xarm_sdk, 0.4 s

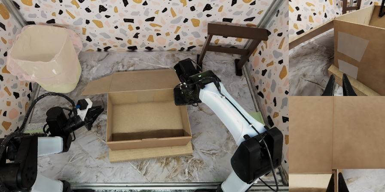R 369 -166 139, 26 1 -97, 6 -100 1, 4. L 348 197 97, 62 -76 -21, -77 -64 0, 11. Camera -4 -1 850, 48 0 -87, 0 -100 0
right.set_servo_cartesian([368.8, -165.7, 139.0, 179.5, -15.0, 3.6])
right.set_gripper_position(37)
left.set_servo_cartesian([347.5, 197.1, 97.0, 178.7, -77.8, -49.3])
left.set_gripper_position(99)

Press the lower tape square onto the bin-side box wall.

right.set_gripper_position(0)
left.set_servo_cartesian([347.2, 197.8, 92.4, 175.9, -77.1, -47.0])
left.set_gripper_position(89)
